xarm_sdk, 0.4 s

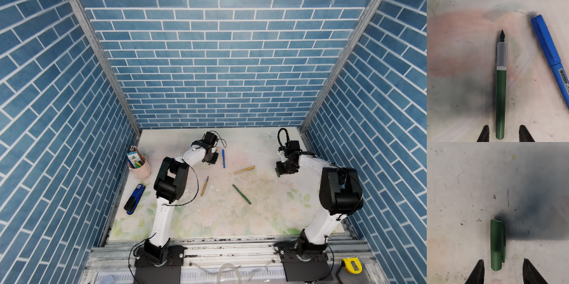R 389 -317 44, 29 1 -96, 5 -100 1, 34. L 481 80 43, 38 -17 -91, -41 -91 0, 27. Camera -107 86 906, 64 -2 -77, -3 -100 0
right.set_servo_cartesian([388.8, -316.5, 44.5, 179.4, -17.1, 3.3])
right.set_gripper_position(314)
left.set_servo_cartesian([480.8, 80.3, 43.1, 179.8, -24.7, -24.0])
left.set_gripper_position(252)

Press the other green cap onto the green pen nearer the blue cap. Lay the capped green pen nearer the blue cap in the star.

right.set_servo_cartesian([391.9, -313.5, 43.6, 179.9, -17.9, 3.4])
right.set_gripper_position(310)
left.set_servo_cartesian([480.5, 80.5, 42.9, 179.8, -24.6, -23.9])
left.set_gripper_position(251)
